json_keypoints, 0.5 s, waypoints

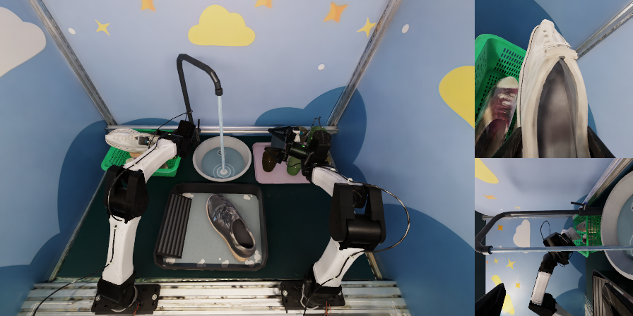R 466 -184 261, 47 88 0, -2 1 -100, 96. L 536 306 185, 43 87 -25, 73 -17 66, 59. Camera -59 -40 794, 63 -3 -77, -2 -100 2
{"right": {"points": [410.1, -290.2, 261.3, 467.7, -184.7, 318.7, 465.2, -183.9, 202.9]}, "left": {"points": [484.5, 201.5, 214.5, 564.8, 298.9, 210.7, 507.0, 312.7, 159.0]}}

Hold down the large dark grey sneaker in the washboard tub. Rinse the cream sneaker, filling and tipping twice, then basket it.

{"right": {"points": [410.2, -290.1, 261.2, 467.8, -184.6, 318.6, 465.2, -183.8, 202.7]}, "left": {"points": [494.5, 200.4, 187.0, 557.6, 301.9, 165.2, 529.0, 306.8, 139.6]}}
